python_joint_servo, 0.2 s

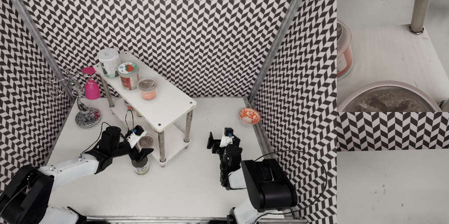R joints 4 91 14 68 5 2, 377 -297 127, 98 -4 -18, -4 -100 0, 90. L joints -27 84 39 15 27 15, 323 56 143, 48 -75 -46, -84 -54 1, 81. Camera -107 -48 883, 64 0 -77, 0 -100 -1
right.servo_j([0.064, 1.588, 0.246, 1.178, 0.094, 0.027])
right.gripper.move(0.090)
left.servo_j([-0.467, 1.464, 0.676, 0.262, 0.468, 0.265])
left.gripper.move(0.081)

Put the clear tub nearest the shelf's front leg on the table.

left.servo_j([-0.528, 1.262, 0.559, 0.222, 0.372, 0.200])
left.gripper.move(0.040)
